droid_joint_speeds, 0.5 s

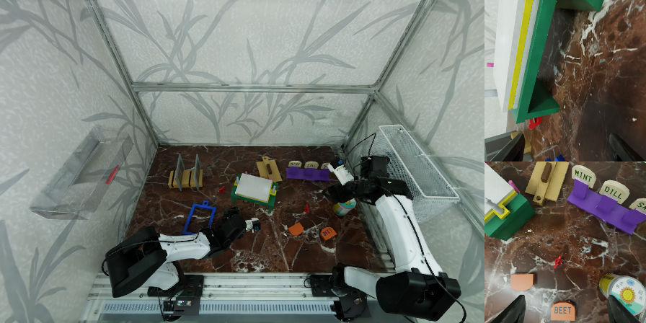R joints -8 70 70 -61 -19 -30, 290 -293 232, 51 25 -82, 44 -90 0, 72. L joints -55 79 26 12 -31 45, 248 77 73, 77 -26 -58, -63 -16 -76, 76. Camera -115 62 886, 64 -1 -77, 0 -100 1

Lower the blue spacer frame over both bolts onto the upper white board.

[0.00, 0.00, 0.00, 0.00, 0.00, 0.00, 0.24, 0.54, -0.07, 0.42, -1.06, 0.50, -1.13, 0.21]
